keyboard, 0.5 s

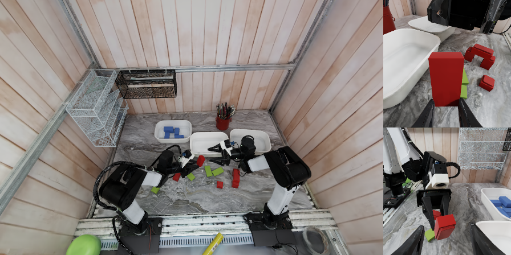R 83 732 411, -100 1 -3, -3 2 100, 59. L 5 803 392, 90 33 29, 35 -12 -93, 31. Camera 897, -2 78 63, 100 2 0

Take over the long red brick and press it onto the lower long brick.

R> x1 L> d8 r7 w12 i3 e10 l9 x31
